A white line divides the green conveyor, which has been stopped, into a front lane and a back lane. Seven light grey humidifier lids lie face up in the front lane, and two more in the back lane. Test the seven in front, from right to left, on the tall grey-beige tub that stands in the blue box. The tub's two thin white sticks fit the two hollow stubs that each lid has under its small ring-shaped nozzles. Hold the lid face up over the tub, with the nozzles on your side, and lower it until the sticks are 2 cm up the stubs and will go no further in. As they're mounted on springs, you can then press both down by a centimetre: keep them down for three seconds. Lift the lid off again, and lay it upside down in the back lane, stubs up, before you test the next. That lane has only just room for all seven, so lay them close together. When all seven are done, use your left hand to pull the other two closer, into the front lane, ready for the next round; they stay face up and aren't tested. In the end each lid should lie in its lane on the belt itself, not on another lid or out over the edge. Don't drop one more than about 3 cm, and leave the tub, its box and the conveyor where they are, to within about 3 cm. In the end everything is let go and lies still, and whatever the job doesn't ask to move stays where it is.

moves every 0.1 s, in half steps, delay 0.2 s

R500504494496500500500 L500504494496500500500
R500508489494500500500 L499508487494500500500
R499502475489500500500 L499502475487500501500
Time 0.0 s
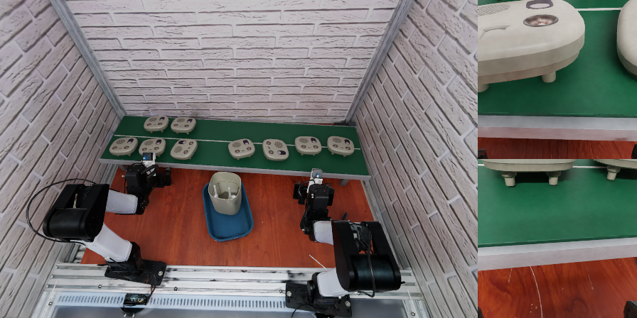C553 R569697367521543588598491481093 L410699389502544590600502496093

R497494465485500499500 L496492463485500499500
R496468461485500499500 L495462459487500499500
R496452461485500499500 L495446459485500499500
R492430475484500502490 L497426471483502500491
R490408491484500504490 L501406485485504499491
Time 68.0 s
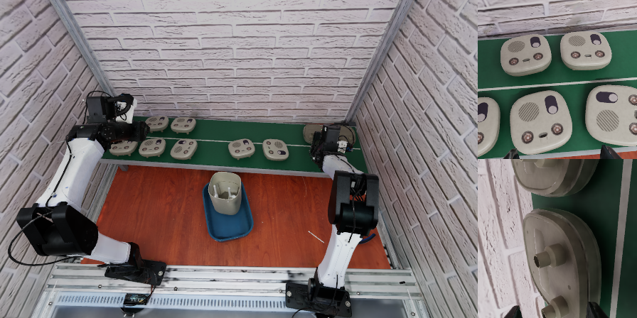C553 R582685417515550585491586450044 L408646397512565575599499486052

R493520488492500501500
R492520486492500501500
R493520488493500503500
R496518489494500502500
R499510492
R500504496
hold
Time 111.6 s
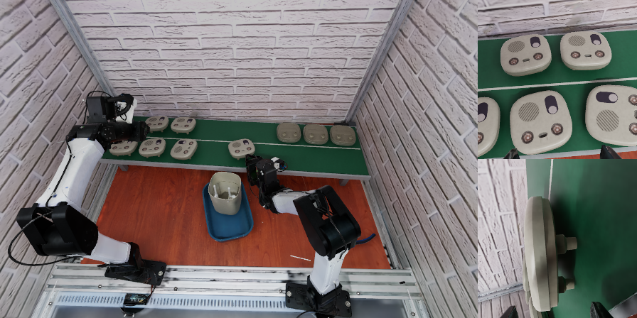C553 R506687389464532588509595469049 L408646397512565575599499486052

R484490553
R485496549
R489500543
R491502538
R496500527
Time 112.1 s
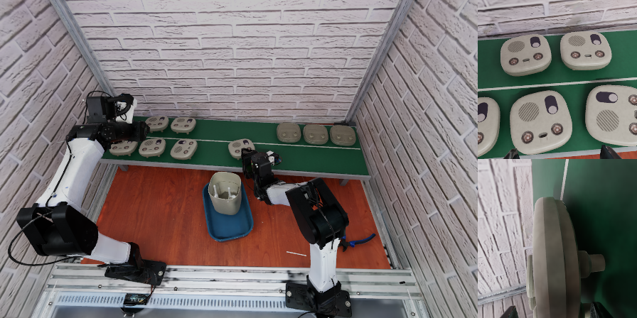C553 R501687399463530588508595471049 L408646397512565575599499486052

R500500522
R503500514
R504500511
R504500511
R504500511
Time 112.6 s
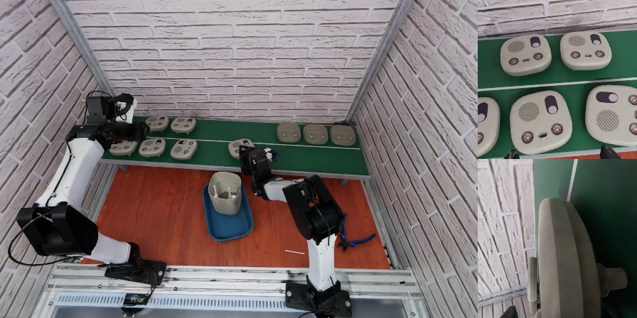C553 R499687401463530588508595471049 L408646397512565575599499486052

R504500511
R505500509
R506502504
R505502502
hold
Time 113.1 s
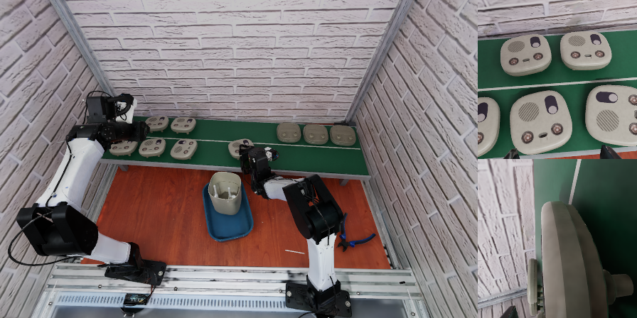C553 R500687402464531588508595470049 L408646397512565575599499486052

hold
hold
hold
R500498500502500499464
R498498501502500499464
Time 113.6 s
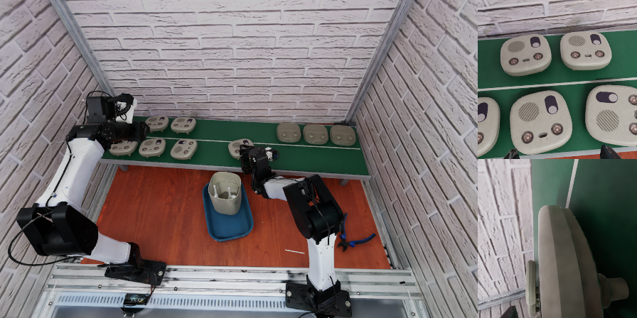C553 R500687402464532588508595469049 L408646397512565575599499486052

R500498500502500499481
R498498501502500499488
R498498501503500501488
R498498501503500501488
R499498498500500500490
R500498496497500499490
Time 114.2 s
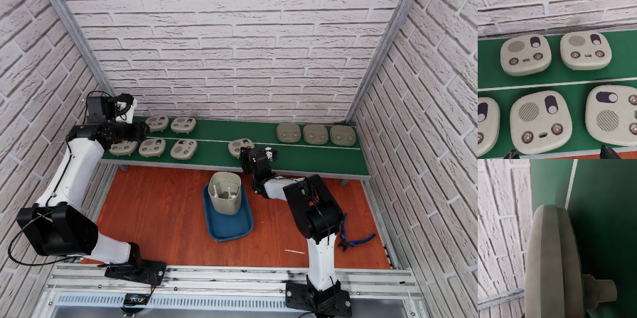C553 R500687402464532588509595469025 L408646397512565575599499486052

R501482491495500498490
R503466486492502495490
R502424482495506493490
R504386477501512491490
R491340471513518490490
R472298466527522492490
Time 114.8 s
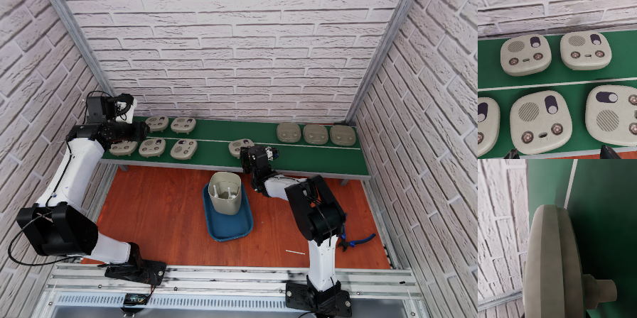C553 R501685401467538586512592464025 L408646397512565575599499486052

R462272452539526496490
R467270438544532498490
R477294414546540502490
R484316399545546504490
R491346377541550512490
